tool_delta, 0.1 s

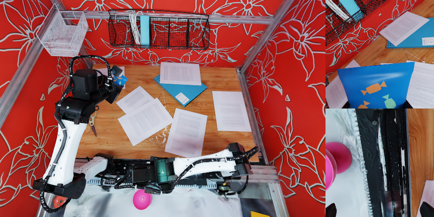R -30 786 81, -18 98 9, 14 -7 99, 95. L -191 567 426, 31 52 79, 78 34 -53, 53. Camera 939, 1 88 47, 100 -2 0

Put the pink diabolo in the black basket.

R502473496503492489500 L534452486516518489489
